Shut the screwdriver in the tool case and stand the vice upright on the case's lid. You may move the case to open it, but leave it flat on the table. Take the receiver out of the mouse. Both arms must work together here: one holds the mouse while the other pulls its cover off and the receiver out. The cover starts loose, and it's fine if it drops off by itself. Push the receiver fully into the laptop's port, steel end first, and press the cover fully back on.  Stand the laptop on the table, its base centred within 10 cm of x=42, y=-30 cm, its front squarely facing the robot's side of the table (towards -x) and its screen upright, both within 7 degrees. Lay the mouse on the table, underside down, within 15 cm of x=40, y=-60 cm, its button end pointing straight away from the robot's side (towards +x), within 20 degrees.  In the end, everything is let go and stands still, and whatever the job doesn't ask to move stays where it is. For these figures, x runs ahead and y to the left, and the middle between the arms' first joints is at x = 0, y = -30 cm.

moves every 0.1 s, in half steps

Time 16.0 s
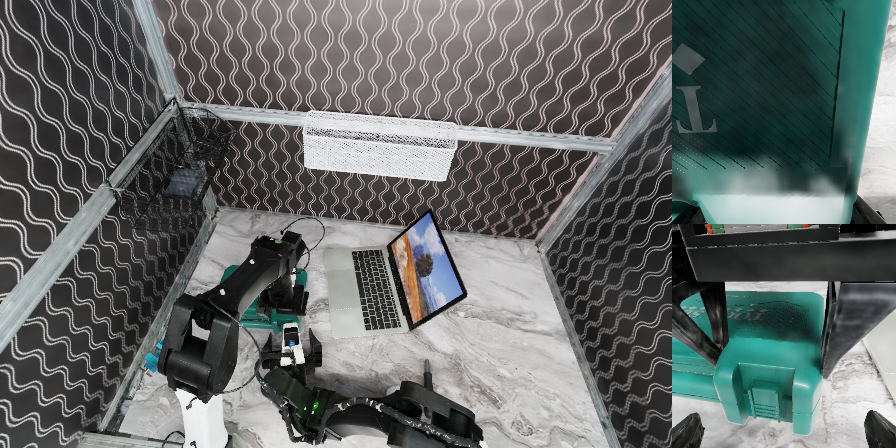C548 R474705341485527595599504515093 L469703347497600497600503499074

R488526501499504492500 L495484507493486511490
R494528499499502492500 L492486501493488511490
R500530496499502492500 L488486497495492511490
R502530496499502492500 L487486495495494511490
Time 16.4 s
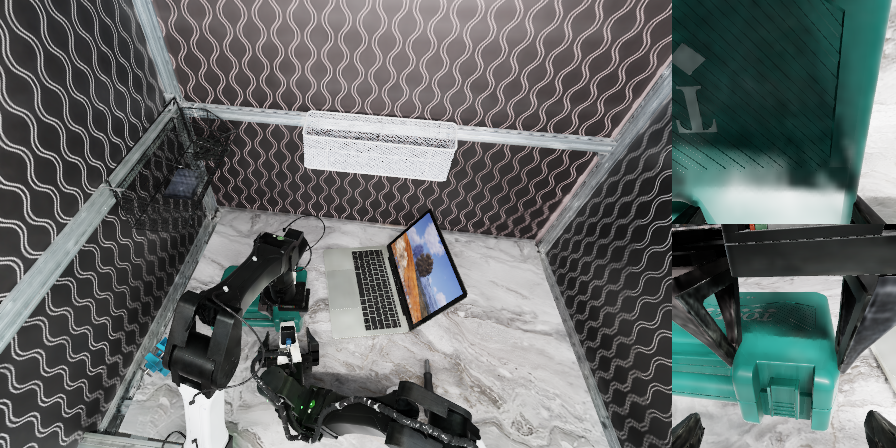C548 R472705342485527595599504515093 L470703349497600496600503502074

R502530496499502492500 L485486494495494511490
R502530498499504492500 L485486494495494511490
R502526498499502492500 L487488495497496510490
R502514498 L488492499499498508490
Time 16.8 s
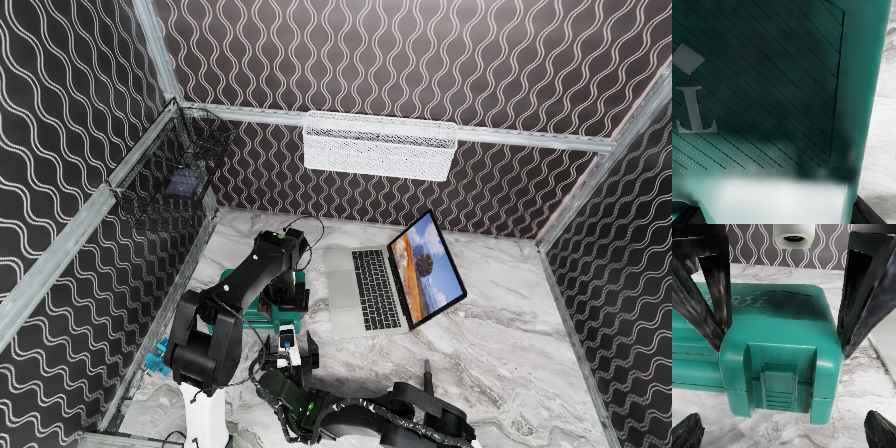C548 R473709341486528595599501514093 L470702347496600491600504505074

L490494505503500508490
R500494500 L493494511505502506490
R498496500 L493496513507502505490
R498496500 L495498511506502503490
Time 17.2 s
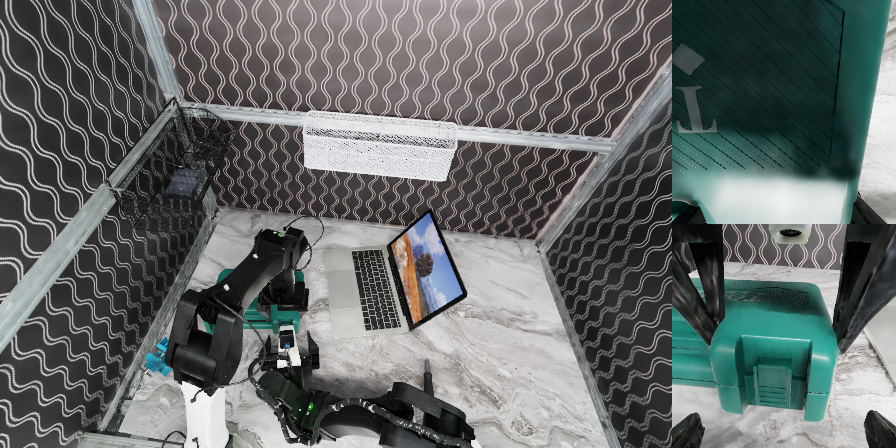C548 R473709341487528595599500513093 L469701347494599491600506505074

R498496500 L495500509504502504490
L499500506
L501500506
L502500504
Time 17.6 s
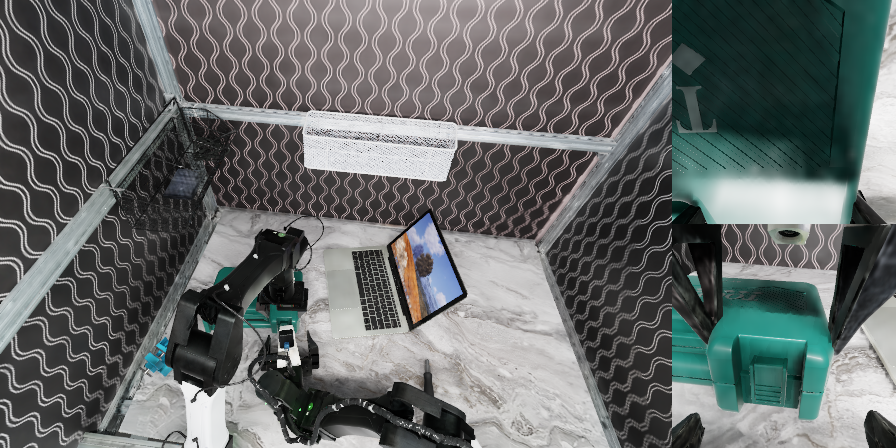C548 R473709341487528595599500513093 L469701347493599492600508505074

L502500504
hold
hold
hold
